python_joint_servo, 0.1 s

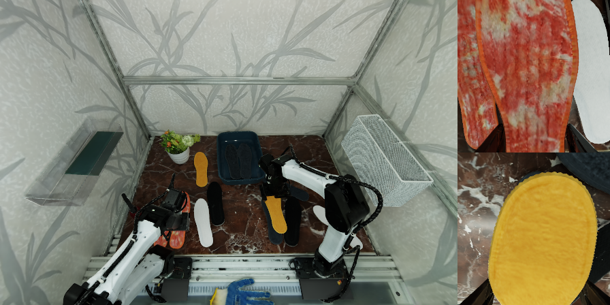R joints 31 104 76 -66 -1 25, 265 -146 79, -8 -3 -100, 10 -99 2, 78. L joints -18 48 32 -59 -5 -18, 154 263 85, 26 -1 -97, 0 -100 1, 57. Camera -119 57 878, 64 0 -77, 0 -100 0
right.servo_j([0.535, 1.820, 1.322, -1.155, -0.019, 0.433])
right.gripper.move(0.078)
left.servo_j([-0.315, 0.840, 0.562, -1.031, -0.091, -0.322])
left.gripper.move(0.057)

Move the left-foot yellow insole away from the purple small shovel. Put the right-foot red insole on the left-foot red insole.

right.servo_j([0.638, 1.816, 1.329, -1.121, -0.033, 0.610])
right.gripper.move(0.065)
left.servo_j([-0.117, 0.810, 0.530, -1.031, -0.033, -0.099])
left.gripper.move(0.042)
